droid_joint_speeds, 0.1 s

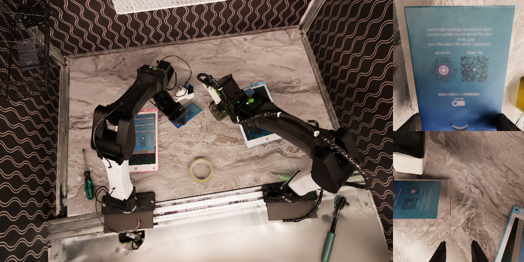R joints 40 94 68 -29 2 3, 330 -46 127, 46 32 -83, 58 -82 1, 26. L joints -22 119 92 -71 26 31, 309 100 69, -29 -34 -89, -71 -55 44, 75. Camera -25 36 918, 31 -1 -95, -7 -100 -2

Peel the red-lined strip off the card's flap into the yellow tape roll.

[0.00, 0.00, 0.00, 0.00, 0.00, 0.00, 0.72, 0.00, 0.04, 0.04, -0.04, -0.01, 0.01, 0.33]
